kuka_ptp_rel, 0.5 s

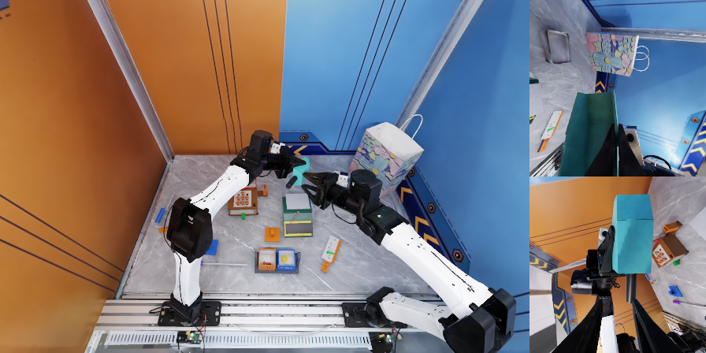R joints 28 66 57 -6 -19 98, 317 -73 334, 66 71 -24, -32 -2 -95, 38. L joints -30 114 103 -13 45 -79, 423 -73 304, 22 -93 -29, 16 -26 95, 4. Camera -124 54 879, 64 1 -76, 1 -100 0

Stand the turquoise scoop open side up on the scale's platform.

R: PTP_REL {A1 -18.12, A2 -2.14, A3 -1.31, A4 -0.98, A5 0.04, A6 0.03}
R: GRIP(38.5)
L: PTP_REL {A1 -8.29, A2 6.91, A3 13.99, A4 -22.08, A5 -26.00, A6 32.09}
L: GRIP(0.0)
